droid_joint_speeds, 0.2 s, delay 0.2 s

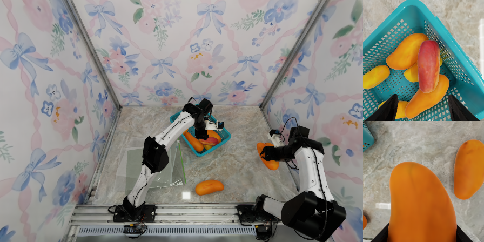R joints -26 69 62 -67 -14 -24, 236 -373 170, 34 10 -93, 2 -99 -10, 65. L joints -41 132 136 -73 11 53, 375 -62 173, 14 -38 -91, -98 8 -19, 67. Camera -113 73 882, 63 0 -78, 0 -100 0

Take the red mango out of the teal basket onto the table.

[-0.03, 0.06, -0.45, 0.47, -0.02, -0.02, 0.35, -0.06, 0.21, -0.04, 0.16, -0.04, -0.07, 0.28]
